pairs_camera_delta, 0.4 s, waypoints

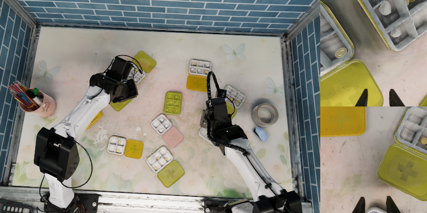R 205 30 908, 6 -26 96, 99 16 -2, 26. L -120 -53 938, 22 6 97, 93 -31 -19, 26. Camera 948, 0 -23 -97

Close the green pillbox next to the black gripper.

R: position x=+2 y=-31 z=+3 rotation rx=+5.3 ry=-0.1 rz=-6.4 grip=+1 | L: position x=+3 y=-1 z=+0 rotation rx=+0.2 ry=+0.5 rz=+0.4 grip=+1
